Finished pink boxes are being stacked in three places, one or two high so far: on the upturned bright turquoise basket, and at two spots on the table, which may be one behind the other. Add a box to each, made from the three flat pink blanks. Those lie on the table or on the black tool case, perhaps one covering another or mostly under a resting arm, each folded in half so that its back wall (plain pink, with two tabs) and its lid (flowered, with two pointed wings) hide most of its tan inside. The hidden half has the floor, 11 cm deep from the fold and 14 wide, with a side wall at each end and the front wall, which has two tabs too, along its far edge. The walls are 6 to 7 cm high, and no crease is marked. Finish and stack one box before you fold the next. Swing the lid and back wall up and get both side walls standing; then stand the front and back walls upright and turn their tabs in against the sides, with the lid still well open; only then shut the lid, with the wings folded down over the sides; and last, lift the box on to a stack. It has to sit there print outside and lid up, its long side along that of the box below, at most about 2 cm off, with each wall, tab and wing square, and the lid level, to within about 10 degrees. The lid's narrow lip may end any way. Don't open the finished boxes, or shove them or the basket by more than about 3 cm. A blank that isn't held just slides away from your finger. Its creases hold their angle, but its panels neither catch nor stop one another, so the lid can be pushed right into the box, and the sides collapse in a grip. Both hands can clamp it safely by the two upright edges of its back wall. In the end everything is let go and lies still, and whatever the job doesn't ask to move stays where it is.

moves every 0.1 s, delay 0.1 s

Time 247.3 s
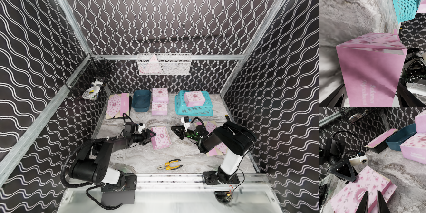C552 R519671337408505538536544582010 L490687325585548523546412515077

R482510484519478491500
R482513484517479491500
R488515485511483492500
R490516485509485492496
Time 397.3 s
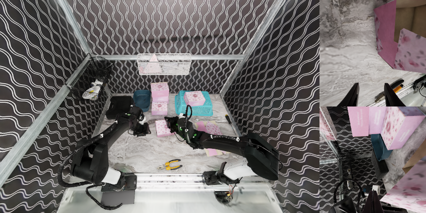C552 R509653348444528578512596474000 L480679328544589506589455505040

R497511507496499500500
R493525515493498499500
R492526514493498499500
R493528511491497497500
R495522507491497498500
R495520510490497498500
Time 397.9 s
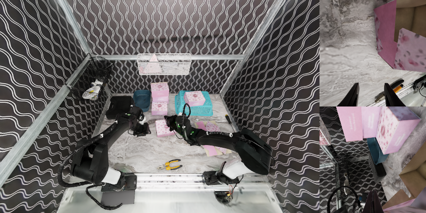C552 R508658353445532577512594469000 L480679328544589506589455505040

R495527512488498497500
R495536511486497495500
R495539510484497494500
R495541509483497494500
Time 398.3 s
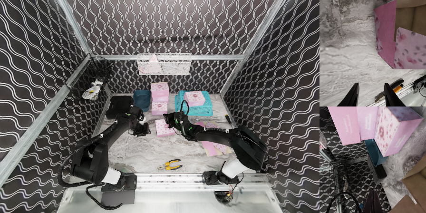C552 R507660358445537575512592463000 L480679328544589506589455505040

R496543508482497494500
R497544505482497494500
R498543503483497494500
R499538499486497495500
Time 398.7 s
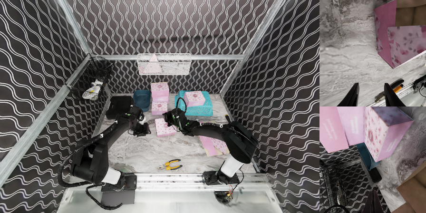C552 R506667363446547570514587453000 L480679328544589506589455505040

R499534497487497496500
R500531497488498496500
R499529497489498496500
R500528498489498496500
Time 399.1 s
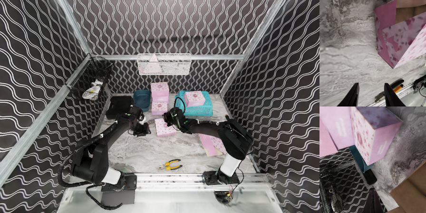C552 R505673365446553565516583446000 L480679328544589506589455505040

R501528497489498496500
R501528498489498496500
R501528498490499496500
R501525496491499496500
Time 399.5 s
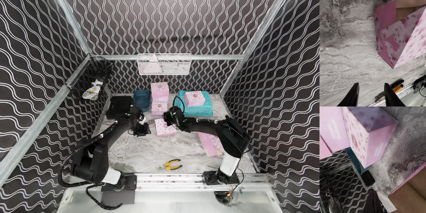C552 R505675366446556563516580442000 L480679328544589506589455505040

R502523495492499497500
R502520494493498497500
R502519495494498497500
R502518495494498497500
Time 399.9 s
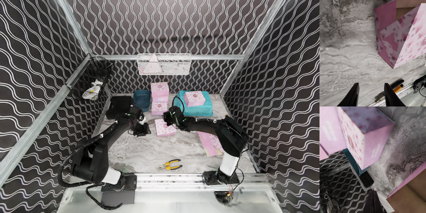C552 R505676366447558562517579441000 L480679328544589506589455505040

R501518495494499497500
R501516495495499497500
R501511496497499498500
R501505497
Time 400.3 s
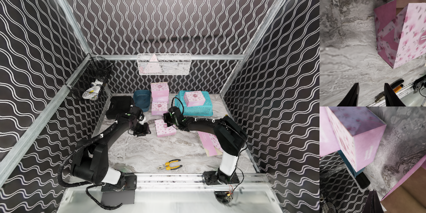C552 R505680365447562559519576437000 L480679328544589506589455505040

hold
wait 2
R501496499
R502491498
R503479494
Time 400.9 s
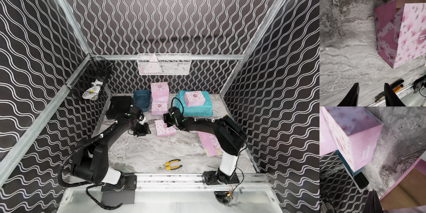C552 R505681365447562558520575437000 L480679328544589506589455505040

R504466489
R507456480506502503514 L513501503503507501500
R509450473512504505509 L527501506506513502500
R507464475512503504506 L526501507506512502500
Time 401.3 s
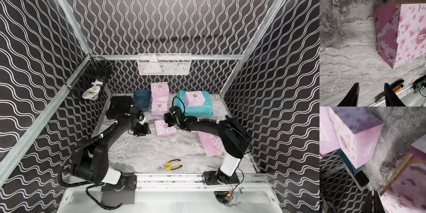C552 R507675362448562558520575437007 L481679328544589506590456503040

R510481471512504503504 L529500510508513502500
R513490472513506503507 L528498512510513502500
R516493468513506503505 L528497513511513502500
R515484467516506506508 L522503511508510501500
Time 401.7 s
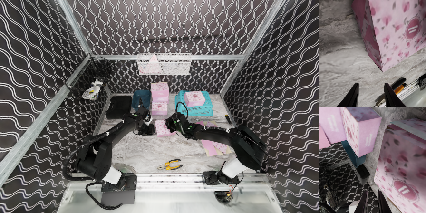C552 R510673350448557563520580443015 L490680328544590504589457488040

R514477469518507508508 L513508511506505501500
R515478472517508508500 L506510510504502501500
R515479471517508509508 L504511508503501501500
R517480471517509509508 L502512504
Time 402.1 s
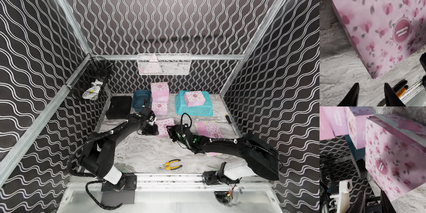C552 R513672337448548570518587453024 L494682329544589506588457481040

R518482471516508508500 L501513502
R508494484513508507540 L500514501
R500507497509507507540 L500513502
R498508504506507506527 L501511502
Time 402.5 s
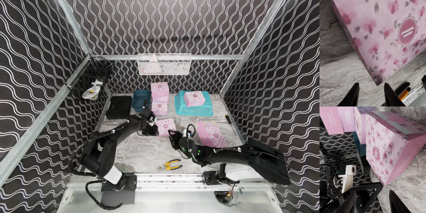C552 R515672327449538577514592464059 L494684329544589506588457481040

R499513507504505505524 L501509502
R499507510504503506521 L501508502
R499510512504503505510 L501507501
R501507508503502504500 L501507501
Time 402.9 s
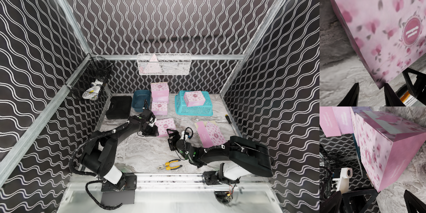C552 R514679329450536579512593465092 L494686329545589506588457481040

R502504506503501504500 L501506501
R502502505503500504500 L500506501
R503505505502500502500 L500505501
R503507503 L500506500
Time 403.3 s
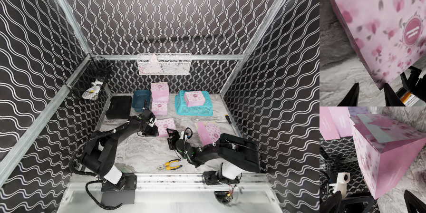C552 R514683332451534580509594466092 L494686329545589507588457481040

R503505502 L500505500
R503506502 L500504500
R504507502 L500504499
R504506502 L499504498
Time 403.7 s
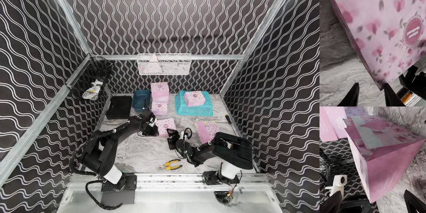C552 R514685332451534580508594466092 L494686330545589507588457480040

R503502501 L499504498
R503500500 L499504497
R503499499 L499504498
R503500499 L499504497
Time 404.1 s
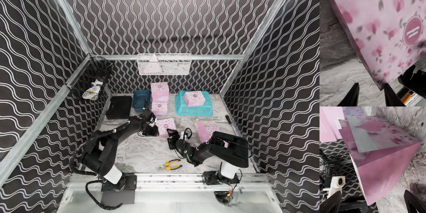C552 R514686333451533580508594466092 L494686330545589507588457480041

R504501499 L498504497
R504501499 L498504497
R503501499 L498504497
L498504497
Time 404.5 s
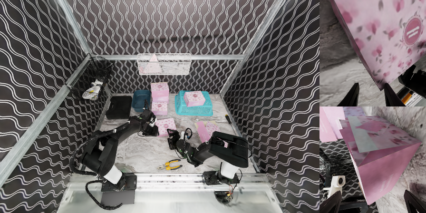C552 R515686333451533580508594467092 L495686330545589508588457479041

L498504497
L498504497
L498504497
L498504497
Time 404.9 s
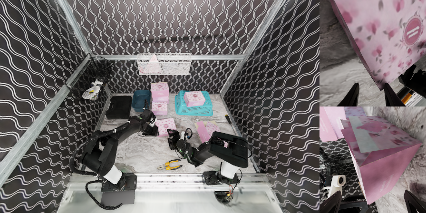C552 R515686333450532581509594467092 L495686330545589508588457479041

L498504498498498501500
L498503500497497501500
L497503501495493500500
L497503502494490500500
L496503502493488500500
L496503502492487500500
L496503502494489501500
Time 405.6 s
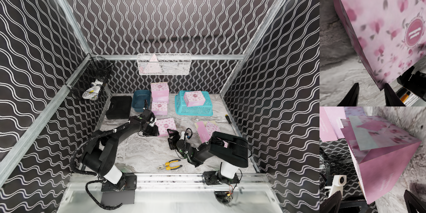C552 R515686333450532581509594467092 L495686330546589507588456485041

L496503502495492501500
L495503502496494502500
L495503502497495502500
L495503502497495502500
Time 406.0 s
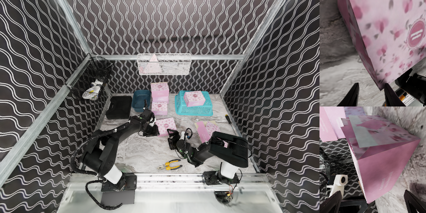C552 R515686333450532581509594467092 L495686330546588507589455490041

L495503501497496502500
L494503501498496502500
L495503501498496502500
L492507497496497503500
L490511494495497505500
L489514492494498506500
L488516490494498506500
L486518489493498507500
L486519488493498507500
L486518491493498507500
L487517493493498507500
L486517495493498507500
L487517496493499507500
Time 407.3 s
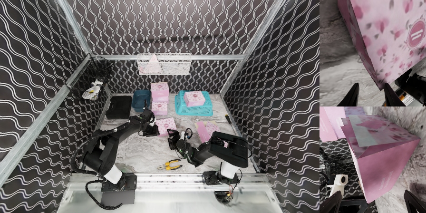C552 R515686333450532581509594467092 L495686330546588506588454490041

L486517495493498507500
L486517495494498507500
L486517494494498508500
L486517494495498508500
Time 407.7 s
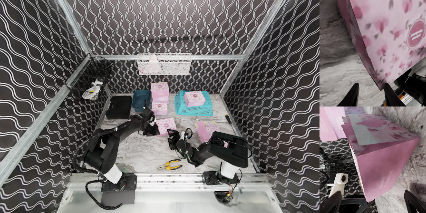C552 R515686333450533581509594467092 L496686330547588505588454490041

L486517494495498508500
L486517494495498508500
L486517494495498508500
L486517494495498508500
L486515495495497507500
L487513497496497506500
L488511498496497506500
L489510499497496505500
L489508500498496505500
L490506502498496504500
L491504503499495503500
L491502504499495503500
L491503504499495503500
L491502504499495503500
L491502504499495503500
L491502504499495503500
L491502504499495503500
L491503504499495503500
L491502504499495503500
L491503504499495503500
L491502505499495503500
L491502507499495503500
L491502508499495503500
L490502509499495503500
L491502508499495503500
L491502506499496503500
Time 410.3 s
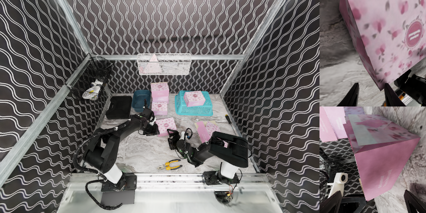C552 R515686333451533581509594467092 L495686331547588505588454491041

L491502505499496503500
L491502504499496503500
L491502504499496503500
L491502504499496503500
L491502504499496503500
L492502504499496503500
L489503503499496503500
L487503502499496503500
